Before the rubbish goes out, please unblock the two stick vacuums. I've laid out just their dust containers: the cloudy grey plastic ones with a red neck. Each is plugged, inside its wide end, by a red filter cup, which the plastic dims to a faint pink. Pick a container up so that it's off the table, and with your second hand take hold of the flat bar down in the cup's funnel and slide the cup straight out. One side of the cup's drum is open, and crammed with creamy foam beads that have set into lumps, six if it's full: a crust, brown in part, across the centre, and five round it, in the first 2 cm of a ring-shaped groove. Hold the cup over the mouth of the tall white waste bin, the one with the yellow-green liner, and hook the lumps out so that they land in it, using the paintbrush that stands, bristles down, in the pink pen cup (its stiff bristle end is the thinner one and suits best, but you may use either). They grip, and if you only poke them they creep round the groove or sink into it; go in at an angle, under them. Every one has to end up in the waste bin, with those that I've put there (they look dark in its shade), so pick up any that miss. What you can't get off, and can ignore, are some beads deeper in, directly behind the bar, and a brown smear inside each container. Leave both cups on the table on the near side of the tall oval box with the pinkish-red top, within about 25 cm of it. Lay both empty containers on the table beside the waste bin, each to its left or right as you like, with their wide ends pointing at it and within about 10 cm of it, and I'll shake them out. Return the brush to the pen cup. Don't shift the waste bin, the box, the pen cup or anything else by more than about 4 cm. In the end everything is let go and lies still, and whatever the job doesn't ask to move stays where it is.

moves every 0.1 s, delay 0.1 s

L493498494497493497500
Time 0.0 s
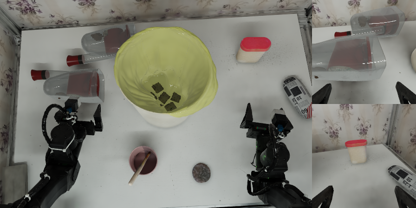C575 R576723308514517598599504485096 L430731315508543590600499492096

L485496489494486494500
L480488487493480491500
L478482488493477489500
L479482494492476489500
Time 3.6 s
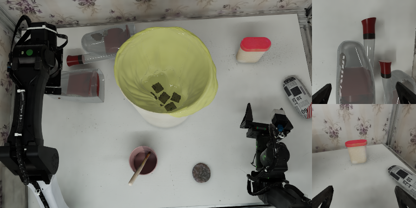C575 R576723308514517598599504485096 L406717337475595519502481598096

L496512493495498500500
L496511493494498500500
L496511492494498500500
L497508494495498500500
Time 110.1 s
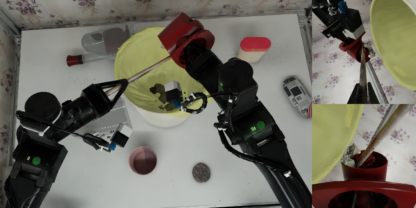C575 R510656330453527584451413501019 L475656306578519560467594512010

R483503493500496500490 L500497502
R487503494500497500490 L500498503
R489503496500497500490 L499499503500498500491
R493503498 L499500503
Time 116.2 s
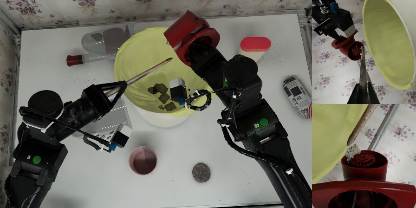C575 R514657333456528585451413503019 L473661306575526560466594501010

R503500501496507500490 L499496498484492483491
R502501500495507501490 L499491497484492482491
R501504501495507501490 L498489496484492481491
R501509502494507500490 L498487496485492480491
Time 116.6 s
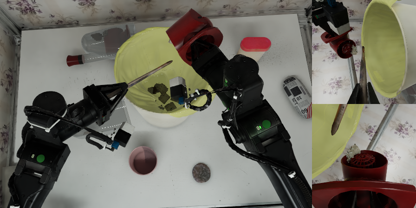C575 R515654332459529587451413506019 L474665306575527560481596480010

R502511503493508499490 L499488495485492480491
R501511503493508499490 L499488495485492480491
R501512504493508500490 L500487495485492480491
R501516505492508499490 L500486496485492480491
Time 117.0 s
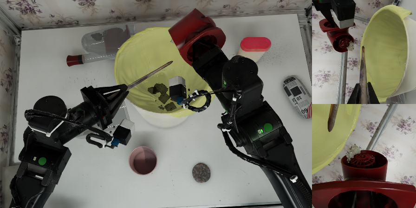C575 R516652330464531588451413511019 L474666305575525561500592462010

R501519506492508499490 L500486496485492480491
R501519506492508498490 L500487496485492480491
R501518505492508498490 L500488496485492479491
R501516504493508499490 L500487496485492479491
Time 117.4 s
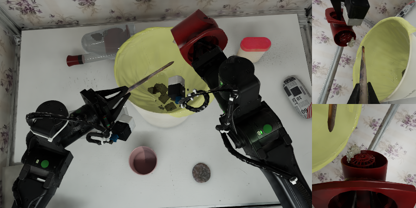C575 R517652330470534589451414516019 L475666304576523561520582446010

R501516503493508499490 L500486496485492479491
R501517503493508498490 L500485496485493479491
R501516503493508498490 L500485496485493479491
R502515504494509498490 L500486496485493479491
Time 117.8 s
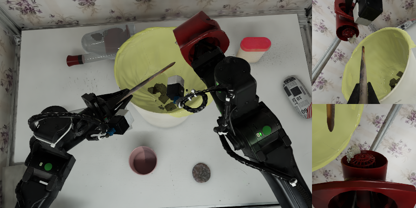C575 R518652329475537589452415521019 L476667303576520562538564433010

R502516503494509498490 L501486496485493479491
R502516503494509498490 L501486496485494479491
R502516503494508498490 L501485496486494479491
R503515503494508498490 L501484496486494479491
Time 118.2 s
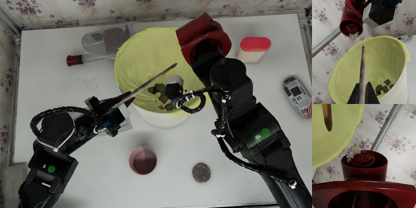C575 R519651328481539590452416526019 L477668302576518562551542425010

R503515502494508497490 L501484495486494479491
R502515502494508497490 L501484495486494478491
R502516501494508497490 L501484496486494478491
R502516501494508497490 L502484496486494478491
